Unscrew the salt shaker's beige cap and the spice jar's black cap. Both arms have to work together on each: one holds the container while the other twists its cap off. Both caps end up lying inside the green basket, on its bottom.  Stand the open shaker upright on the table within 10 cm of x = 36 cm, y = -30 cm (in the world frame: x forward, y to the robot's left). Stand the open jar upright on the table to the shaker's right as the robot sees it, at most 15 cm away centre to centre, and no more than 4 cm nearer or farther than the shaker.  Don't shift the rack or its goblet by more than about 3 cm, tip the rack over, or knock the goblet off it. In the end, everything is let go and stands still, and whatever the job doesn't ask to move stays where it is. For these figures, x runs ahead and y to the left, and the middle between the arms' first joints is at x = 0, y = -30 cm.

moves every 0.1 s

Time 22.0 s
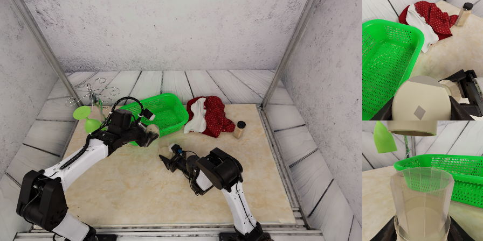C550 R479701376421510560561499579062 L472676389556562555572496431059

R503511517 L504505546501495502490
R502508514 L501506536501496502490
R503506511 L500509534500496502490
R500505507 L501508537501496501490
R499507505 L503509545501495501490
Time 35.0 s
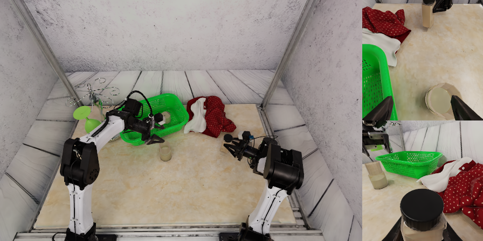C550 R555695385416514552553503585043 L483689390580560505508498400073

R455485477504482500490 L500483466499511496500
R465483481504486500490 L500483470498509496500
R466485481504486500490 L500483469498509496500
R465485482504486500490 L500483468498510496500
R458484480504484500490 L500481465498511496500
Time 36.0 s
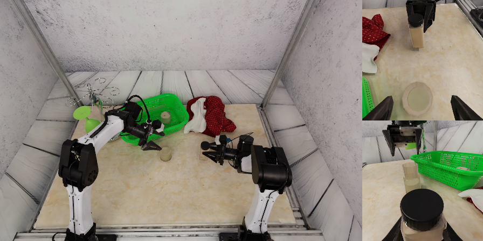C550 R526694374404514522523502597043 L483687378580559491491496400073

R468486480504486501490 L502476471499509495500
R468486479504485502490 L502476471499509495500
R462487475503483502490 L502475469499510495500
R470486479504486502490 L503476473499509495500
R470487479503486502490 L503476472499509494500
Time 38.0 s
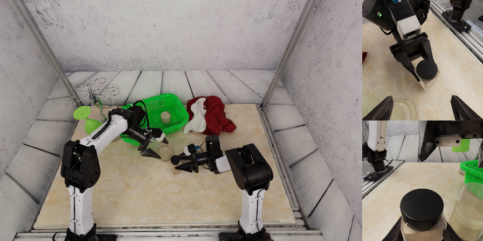C550 R494694355403514483482500598043 L486683364579556474468501405073

R497492498500495502490 L501489486495502497500
R498492498501496502490 L501489487495502497500
R498492498501496502490 L501489487495502497500
R498494497500496502490 L501490489495501497500
R499496497500497501490 L501492492497501498500
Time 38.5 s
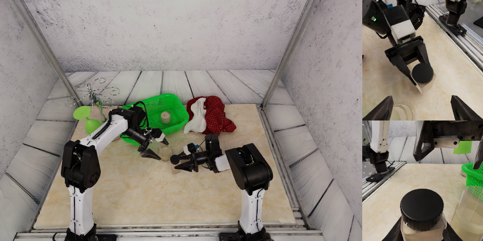C550 R494692355403513480480500598043 L486682361579554471467498406073

R499497498 L500494495
L500496497
L500497499
L500498500
L499498500
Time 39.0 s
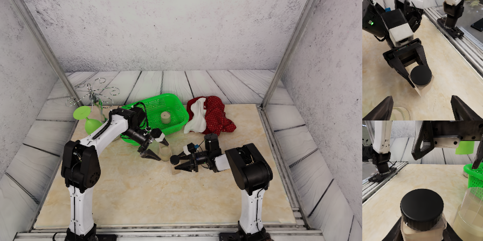C550 R494692355403513478478500598043 L486681360579552469466496406073

L499498501
hold
hold
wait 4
L509506499500507500500
L519510498500515500500
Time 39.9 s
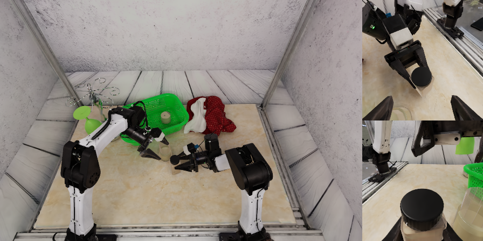C550 R494692355403513478478500598043 L487678361579552469464501407073

L517513498499513501500
L516527490494510503500
L510530484492505505500
L511527487493504504500
L510527491494502504500
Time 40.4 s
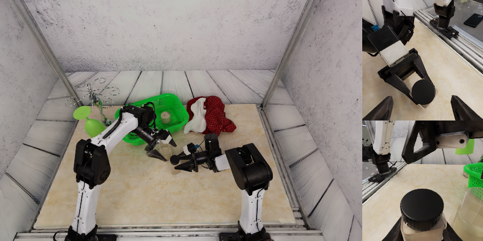C550 R494692355403513478478500598043 L494680358576552461453502412073

L511525494495502503500
L509526496495501503500
L508525497495500503500
L508526497495500504500
L508525497495500504500
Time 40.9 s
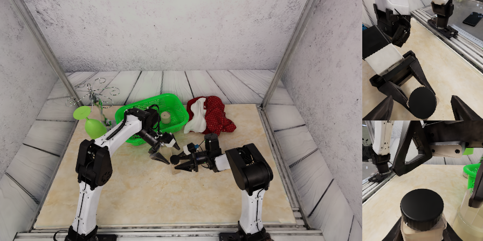C550 R494692355403512479478500598043 L497683356575552459450503413073

L507522497495500503500
L505522498495499504500
L502521499494499504500
L501519500495499504500
L501518500495499503500
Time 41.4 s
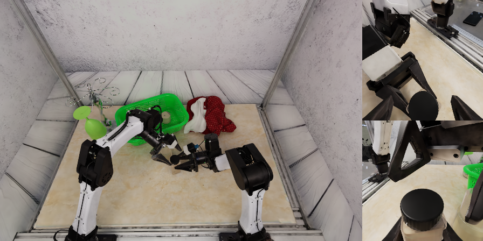C550 R494692355403513479478500598043 L499684355575552459450503413073

L501518500495499503500
L500518500495499503500
L500516500495499503500
L500514500496500503500
L500508500498500502500
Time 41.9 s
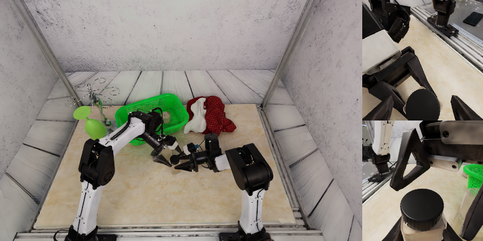C550 R494692355403513479479500598043 L499688355574552457451498413073

L500502500
hold
L500498500
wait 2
L499498500
hold
L499498500
L499498500
L500498500
L500498500
L500497500
L500497500
L500497500
L500497500
L500497500
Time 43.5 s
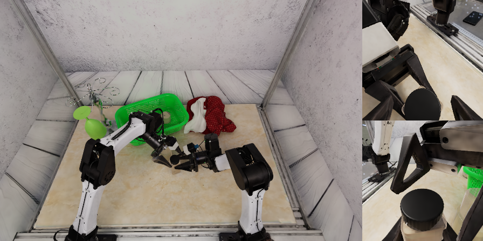C550 R494692355403513479479500598043 L499689355573553457451497413073

L500496500500500499489
L500494500500500499489
L500495500500500499460
L500496500500500500460
L500498500500500500460
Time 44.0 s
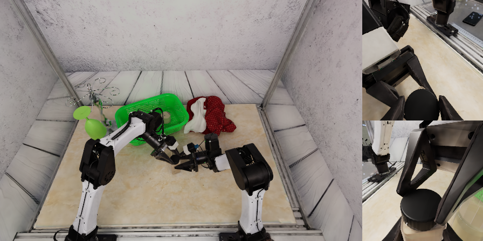C550 R494692355403513479479500598043 L499688355573553457451497413041

L500498500500500499460
L500498500500500499460
L500498500500500499460
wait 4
R500500500500508500490 L501499500500491499490
R500500500500517500490 L501499501500483499490
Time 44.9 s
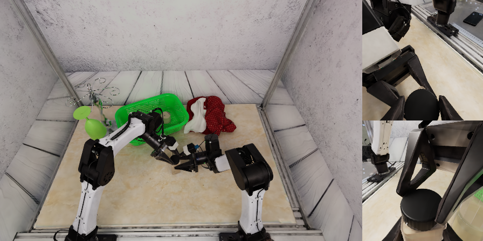C550 R493692354403513480480500598043 L499689354574553458453497412041

R500499502500524500490 L501498502500476499490
R502495511501530501490 L504494511501471499490
R502495518502534501490 L506494520502468499490
R503497520502536501490 L507495522502466499490
R505497520501537501490 L508496522502466499490
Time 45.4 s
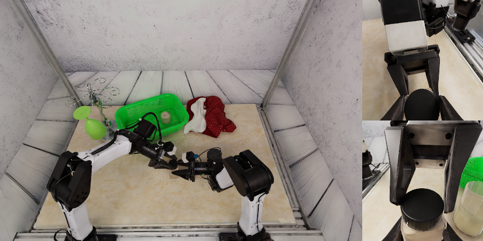C550 R492693350401514506506500600043 L498689351582554481481495402041

R507497523501539501490 L507495523502465499490
R508496523502539501490 L507494524502465498490
R508495523502539501490 L507493523503465497490
R509495522503539501490 L507493522503465497490
R510493521504539501490 L507491521504465496490
